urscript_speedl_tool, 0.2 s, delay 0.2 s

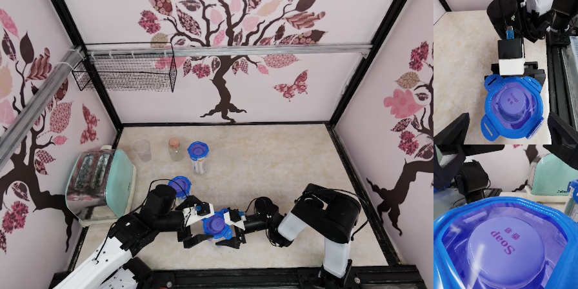R -7 783 268, -97 16 -16, -16 1 99, 76. L -39 689 268, 79 57 22, 19 12 -97, 90. Camera 875, -1 77 64, 100 1 0

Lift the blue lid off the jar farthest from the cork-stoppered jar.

speedl(in_tool([0.000, 0.000, 0.000, 0.00, 0.00, 0.00]), a=5) # right
rq_move(78) # right
speedl(in_tool([-0.006, 0.001, 0.023, -0.07, -0.10, -0.01]), a=5) # left
rq_move(2) # left
